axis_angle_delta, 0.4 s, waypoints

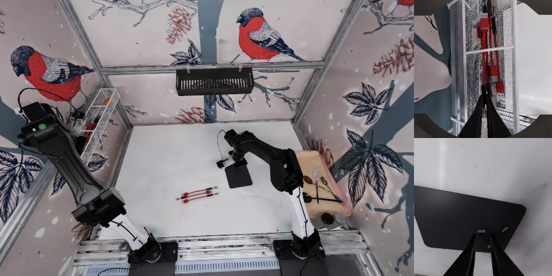R 401 -88 29, 1 1 -100, 94 33 1, 25. L 305 571 362, 41 37 -83, -2 -91 -42, 7. Camera -101 73 891, 64 0 -77, -2 -100 -1

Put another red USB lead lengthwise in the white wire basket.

right position: 0.0 0.0 0.0; gripper: 2.6
left position: 0.1 0.0 -0.2; rotation: -0.85 -0.49 0.20 1.4; gripper: 0.0
